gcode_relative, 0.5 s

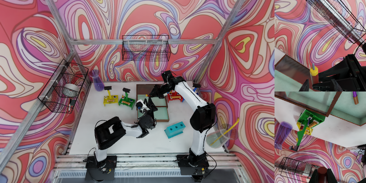R 388 -38 219, 4 74 -67, -94 -20 -28, 13. L 334 -12 250, 99 5 14, -6 -76 65, 27. Camera -122 58 885, 64 0 -77, -1 -100 -1

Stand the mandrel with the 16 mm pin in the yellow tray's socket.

T1 G91 G1 X0.1 Y-1.2 Z0.5 A0.2 B-0.1 C0.1 S7.5
T2 G91 G1 X0.2 Y0.1 Z-1.4 A0.2 B0.2 C0.1 S28.2
